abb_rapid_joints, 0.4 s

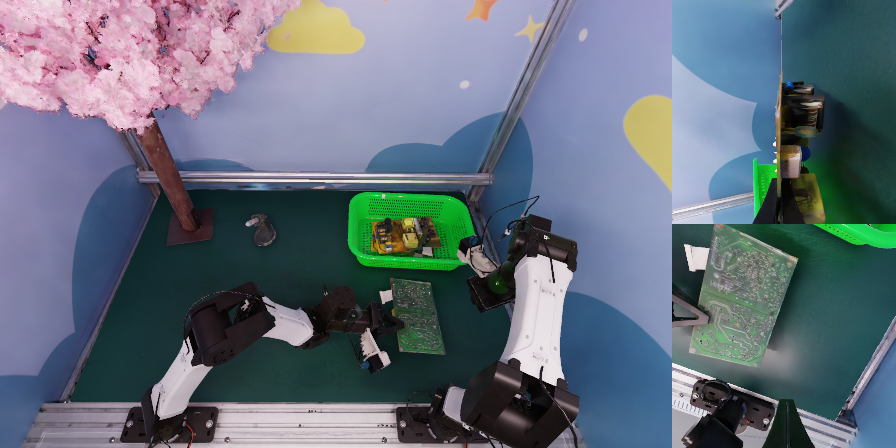R joints -25 75 80 -89 -10 -46, 208 -371 214, 16 12 -98, 35 -93 -6, 0. L joints -60 129 65 48 28 96, 205 -224 75, 1 -97 -23, -1 23 -97, 2. Camera -125 -54 879, 63 -1 -77, 0 -100 1
T_ROB_R: MoveAbsJ [-25.5,74.8,79.9,-88.6,-10.0,-45.6], vmax, fine, tool0;
T_ROB_R: g_MoveTo 0.0;
T_ROB_L: MoveAbsJ [-60.4,128.6,65.4,48.3,27.9,96.2], vmax, fine, tool0;
T_ROB_L: g_MoveTo 2.5;

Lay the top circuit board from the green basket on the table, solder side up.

T_ROB_R: MoveAbsJ [-25.5,74.6,79.5,-88.3,-10.3,-46.1], vmax, fine, tool0;
T_ROB_L: MoveAbsJ [-60.6,131.3,66.0,49.6,27.8,96.5], vmax, fine, tool0;
T_ROB_L: g_MoveTo 0.0;
